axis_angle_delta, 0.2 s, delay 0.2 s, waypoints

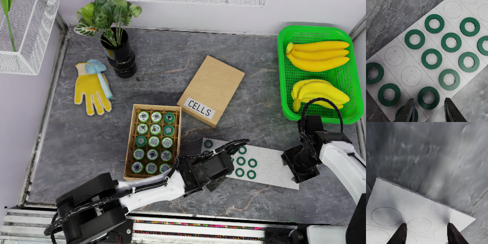R 213 -296 19, -11 1 -99, -91 -41 10, 50. L 206 -48 36, 34 -39 -85, -74 -67 1, 37. Camera 43 53 901, 34 2 -94, 6 -100 0

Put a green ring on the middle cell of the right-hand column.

right position: 0.0 -0.1 -0.2; rotation: -0.63 0.09 -0.77 0.6
left position: -0.3 0.1 -1.5; rotation: 0.83 0.53 -0.19 2.6; gripper: 3.8
